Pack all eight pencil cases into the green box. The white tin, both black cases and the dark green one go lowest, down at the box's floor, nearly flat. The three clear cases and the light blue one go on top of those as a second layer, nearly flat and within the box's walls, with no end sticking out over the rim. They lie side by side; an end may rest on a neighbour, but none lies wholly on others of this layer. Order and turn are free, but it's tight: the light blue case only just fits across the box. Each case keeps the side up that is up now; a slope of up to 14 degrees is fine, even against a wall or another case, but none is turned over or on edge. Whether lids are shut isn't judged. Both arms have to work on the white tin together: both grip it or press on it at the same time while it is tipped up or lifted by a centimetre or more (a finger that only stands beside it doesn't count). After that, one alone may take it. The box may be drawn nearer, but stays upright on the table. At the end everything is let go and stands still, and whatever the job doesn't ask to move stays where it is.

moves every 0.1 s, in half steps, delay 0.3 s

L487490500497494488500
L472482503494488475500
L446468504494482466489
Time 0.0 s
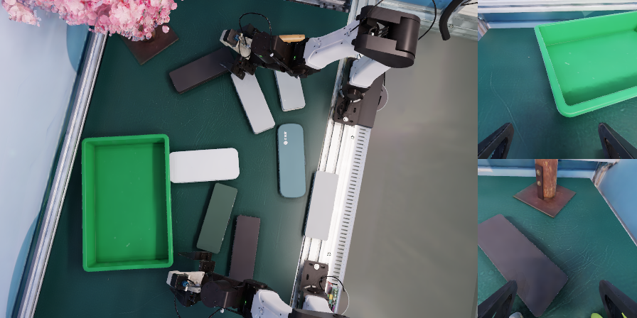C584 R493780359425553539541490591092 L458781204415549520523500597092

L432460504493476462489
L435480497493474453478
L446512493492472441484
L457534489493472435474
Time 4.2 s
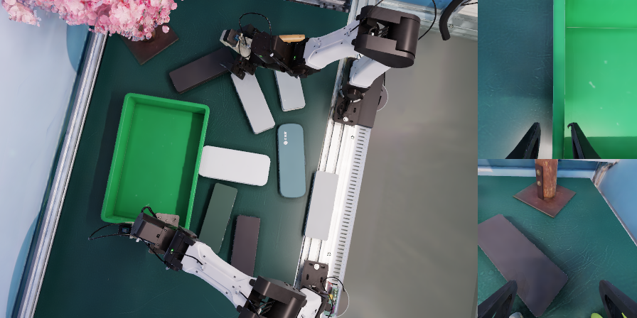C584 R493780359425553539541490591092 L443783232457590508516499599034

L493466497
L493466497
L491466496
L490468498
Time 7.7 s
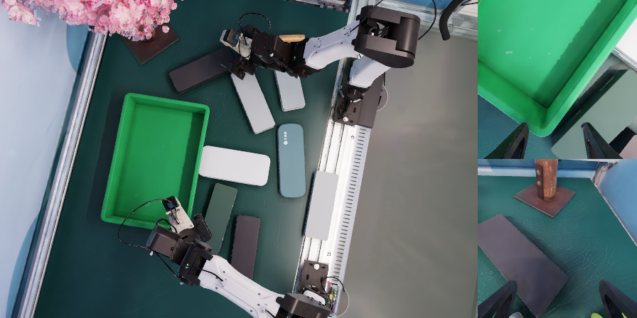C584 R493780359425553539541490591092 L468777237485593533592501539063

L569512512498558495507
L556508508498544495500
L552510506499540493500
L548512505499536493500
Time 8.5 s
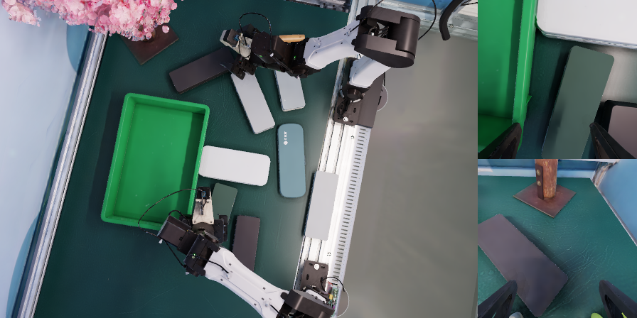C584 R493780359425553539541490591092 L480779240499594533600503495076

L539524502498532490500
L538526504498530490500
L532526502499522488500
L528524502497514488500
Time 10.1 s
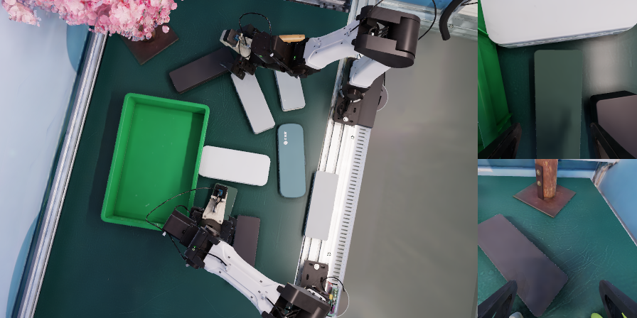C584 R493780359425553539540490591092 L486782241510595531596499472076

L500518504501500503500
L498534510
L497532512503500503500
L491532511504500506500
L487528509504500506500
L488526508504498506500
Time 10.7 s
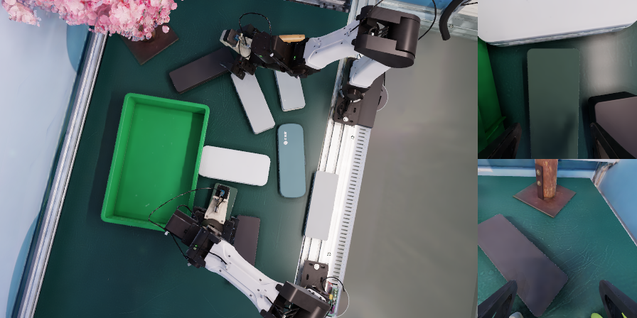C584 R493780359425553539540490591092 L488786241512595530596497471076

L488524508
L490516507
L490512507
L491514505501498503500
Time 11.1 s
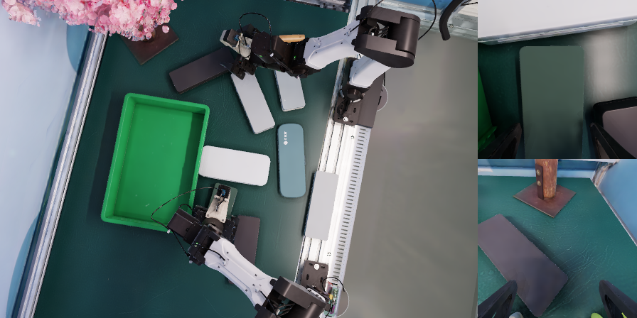C584 R493780359425553539540490591092 L488791241511595530596498471076

L494518504
L497520503
L497516503
L494508504
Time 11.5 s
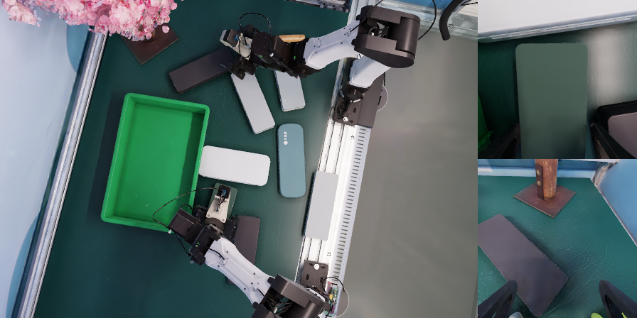C584 R493780359425553539540490591092 L487793242511595531596499471076

L492502503
L492502503
L494502504
L494502504
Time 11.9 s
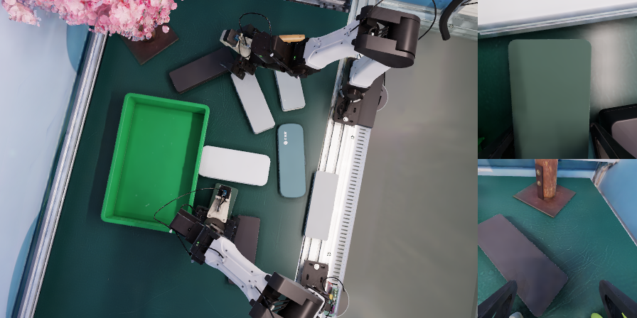C584 R493780359425553539540490591092 L488795241511595530596498471076

L495500502
hold
hold
hold
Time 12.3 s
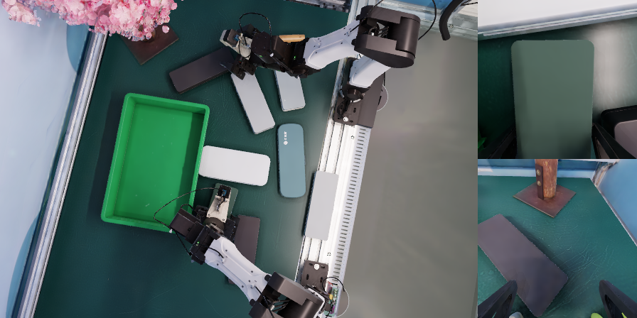C584 R493780359425553539540490591092 L487795242510595531596500471076

hold
L500502500498500499482
L500502500498500499482
L500500500498500499489
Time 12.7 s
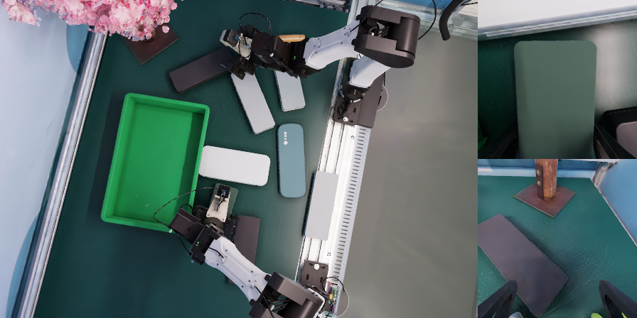C584 R493780359425553539540490591092 L487795242510595531596500471076

L498500499498500499491
L500484500498500499491
L500466500498500499491
L498440499500498500490
L493414501501494503490
L478400505502478505490
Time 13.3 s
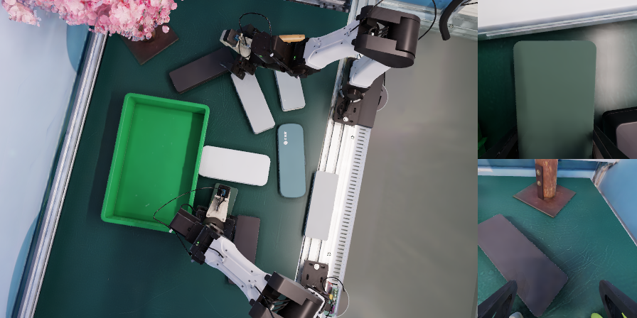C584 R493780359425553539540490591092 L488795242511595530596498472068

L466392506504464506490
L455402506503452508490
L449414505502446505490
L445428505502444505490
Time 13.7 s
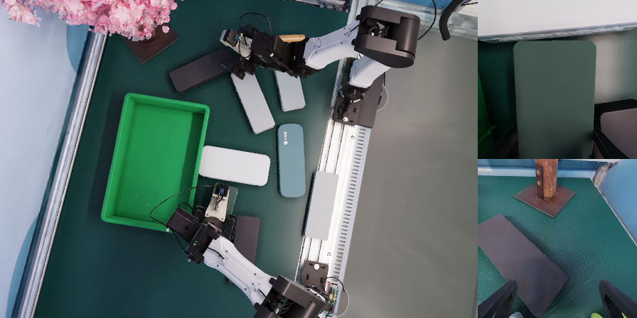C584 R493780359425553539540490591092 L486786243511595530598496478068

L436432506501442507490
L429438505501440507490
L424446502501438507490
L422458502500438504490
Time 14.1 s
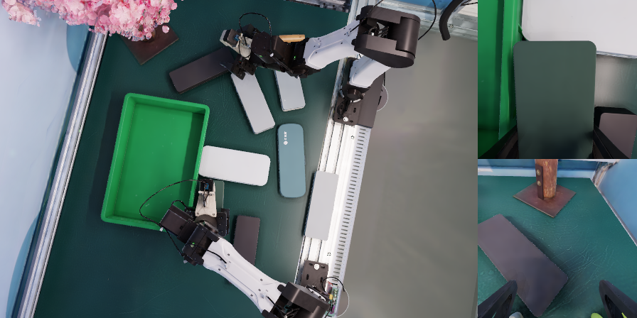C584 R493780359425553539540490591092 L480778245503595531600496502068

L421468499501438503490
L421472499500438504490
L419470500500438504490
L416468501499438506490
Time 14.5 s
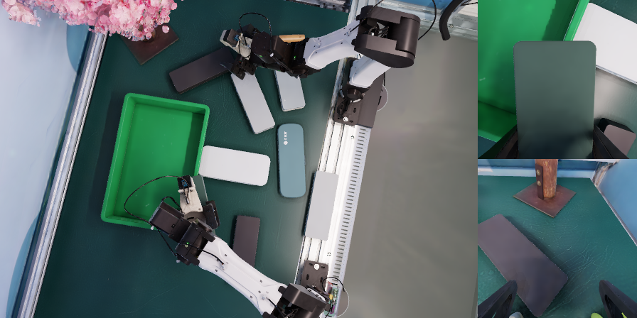C584 R493780359425553539540490591092 L471773247493595530595497530068

L414468500501438507490
L418474497501438507490
L419476494499438506490
L418478495499436506490
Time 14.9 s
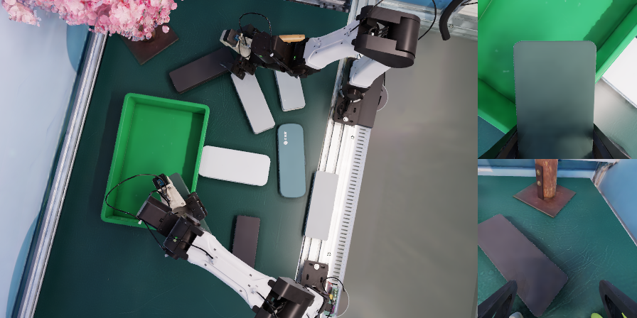C584 R493780359425553539540490591092 L461771249486595527584497555068

L418480495498436508490
L422484493498436508490
L427486491498438508490
L446486488499454506490
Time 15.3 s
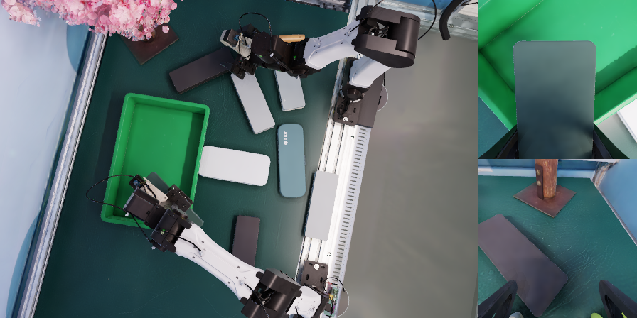C584 R493780359425553539540490591092 L449771251479596520562497578068

L454488490498458508490
L459490490498460508490
L453488492498462508490
L461486493500470509490
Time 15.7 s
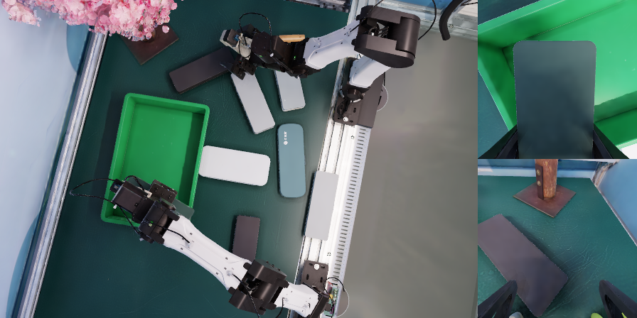C584 R493780359425553539540490591092 L443773251476596515545498589068

L469488490498474508490
L476490489498476510490
L473492492498476510490
L470496493499476511490
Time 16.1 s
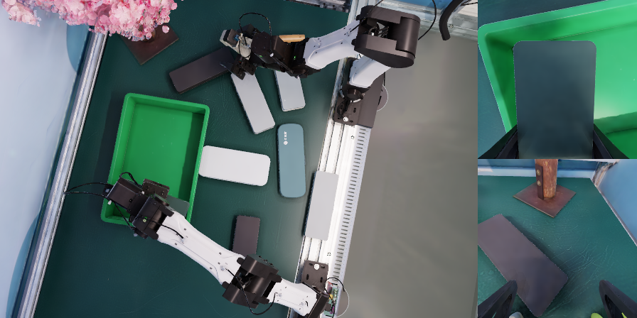C584 R493780359425553539540490591092 L440774251474596511532498595068

L468496494499476511490
L471490496499482511490
L472482498499488513490
L475476497499492513490
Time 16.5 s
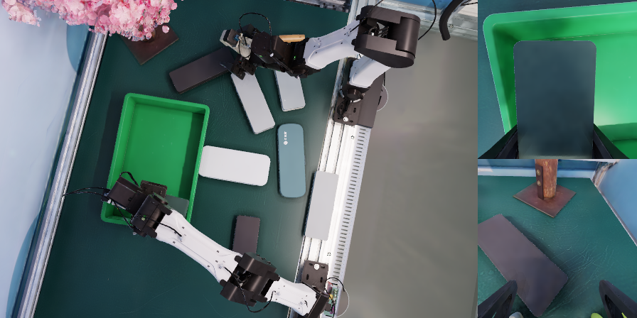C584 R493780359425553539540490591092 L439777250475596507522498598068

L477474498499494513490
L479476497499496513490
L480480495499496511490
L484482497498498508490
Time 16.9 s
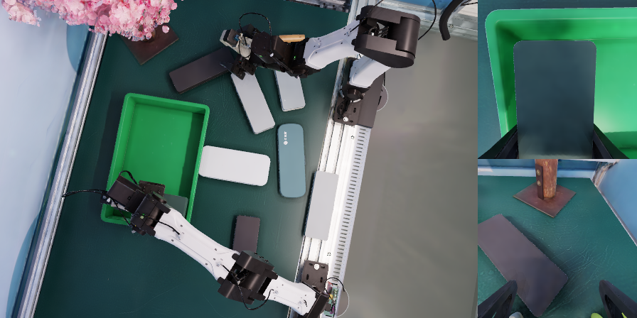C584 R493780359425553539540490591092 L438778250473596506518498598068

L485482500500498509490
L489486499501500507490
L496498498
hold
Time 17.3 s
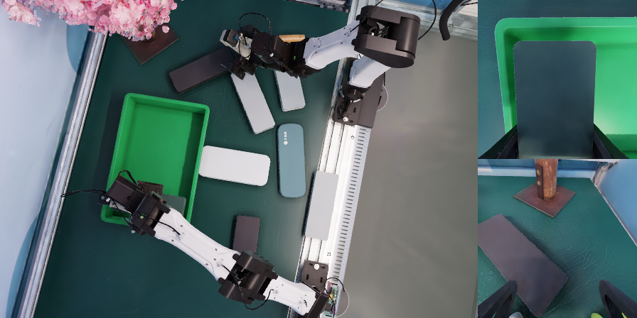C584 R493780359425553539540490591092 L436775250470595505516500599068

hold
L503500497
L505500498
L503496499
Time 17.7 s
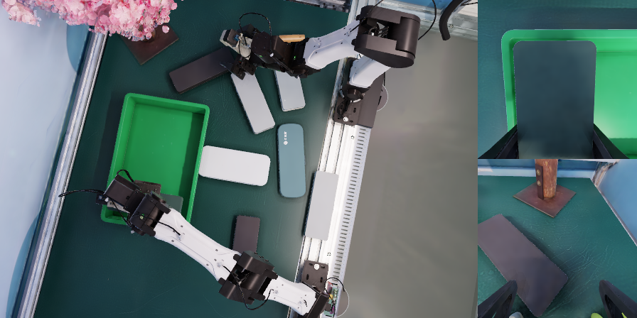C584 R493780359425553539540490591092 L435775250468595505516500599068

L502492501
L499490502
L499490502
L499490502
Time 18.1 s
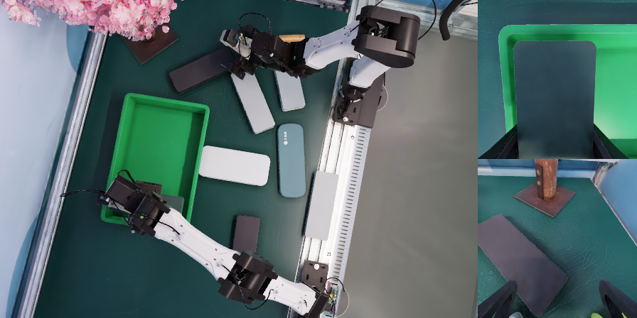C584 R493780359425553539540490591092 L435776250469595505516500599068

L496502489485500504490
L491514481471498506490
L490532480465498508490
L489554486464500507490
L494584489471500502490
L494598489479500497490
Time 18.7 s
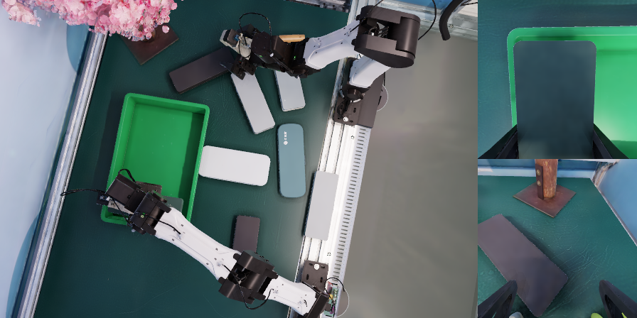C584 R493780359425553539540490591092 L434775249464593497515509598068

L496594489486498496490
L497586492489500495490
L498576495491500496490
L502572492491500496490
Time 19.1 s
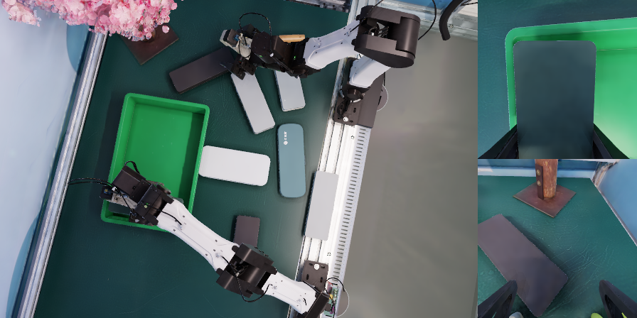C584 R493780359425553539540490591092 L434782248464593490516517597068

L504562491491500496490
L504554491492500494490
L502544492492500494514
L502540492492500494508
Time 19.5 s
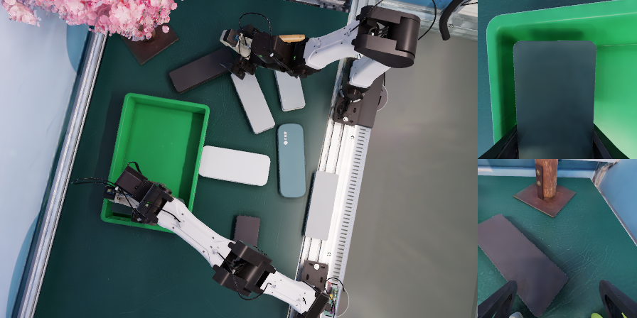C584 R493780359425553539540490591092 L434787248463592489516517597068

L503528493494500495500
L503516495496500494500
L503492499501502494500
L505468503503504493500
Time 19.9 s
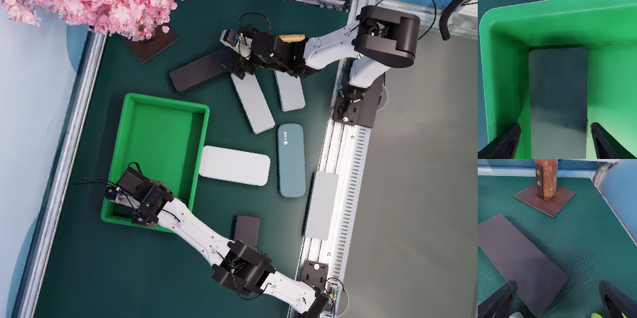C584 R493780359425553539540490591092 L434788248463592489516518597075

L506446507508508493500
L510432507512512492500
L524444505511526496500
L536454503511536501500
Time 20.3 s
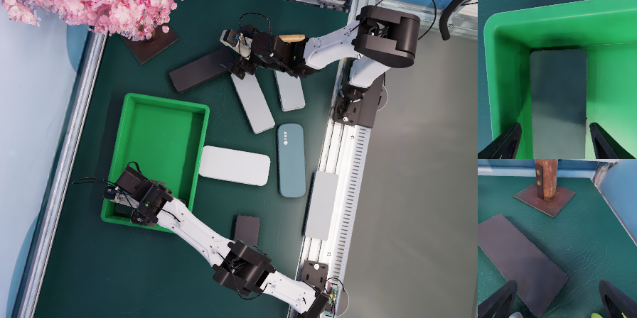C584 R493780359425553539540490591092 L434785249463593490517517597075

L548462505513544506500
L545466516517550510500
L546474525518552513500
L546476534519554515500
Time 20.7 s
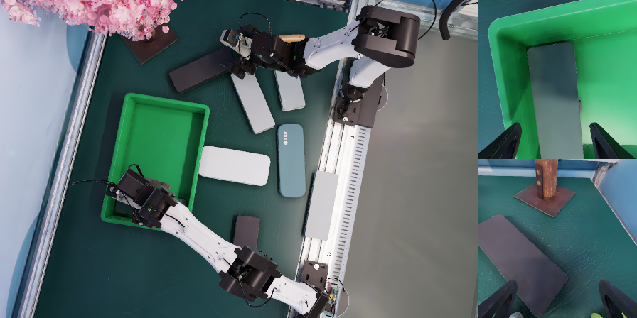C584 R493780359425553539540490591092 L440780248465594497531514594075

L551478537522556515500
L554476540522556515500
R502496477494492495500 L557476544524556515500
R503490455488484488500 L559476545525556514500
